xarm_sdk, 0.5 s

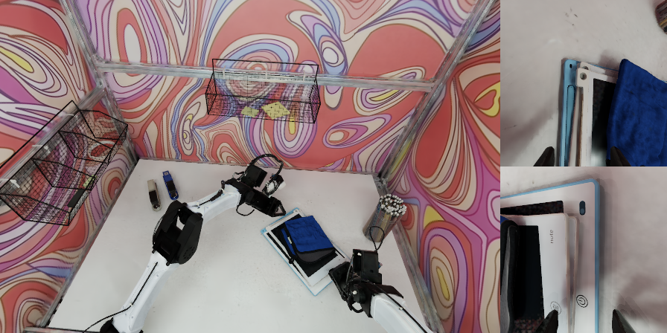R 251 -285 29, 51 14 -85, -68 -55 -49, 42. L 471 -99 57, 11 -73 -68, -64 -57 51, 40. Camera -86 -20 856, 70 4 -71, 8 -100 2
right.set_servo_cartesian([250.7, -284.8, 29.3, -150.1, -10.6, -57.2])
right.set_gripper_position(391)
left.set_servo_cartesian([470.8, -98.5, 56.5, 143.2, -32.2, -26.6])
left.set_gripper_position(372)

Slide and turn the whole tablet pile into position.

right.set_servo_cartesian([256.4, -285.3, 32.2, -147.6, -12.8, -58.3])
right.set_gripper_position(384)
left.set_servo_cartesian([465.0, -98.8, 26.2, 141.8, -30.0, -26.8])
left.set_gripper_position(368)
